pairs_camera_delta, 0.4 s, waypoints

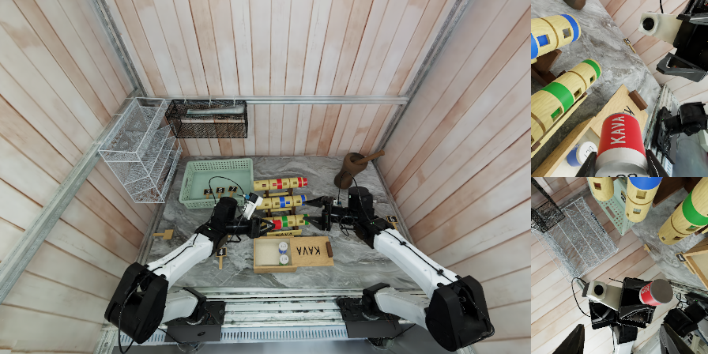R 146 120 772, -90 -6 43, 6 97 25, 57. L 15 175 788, 91 6 41, 40 3 -91, 35. Camera 904, 0 -63 -77

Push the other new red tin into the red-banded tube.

R: position x=+0 y=+0 z=+0 rotation rx=+0.0 ry=+0.0 rz=+0.1 grip=+1 | L: position x=+23 y=-41 z=-22 rotation rx=+12.8 ry=+17.7 rz=-4.2 grip=-11
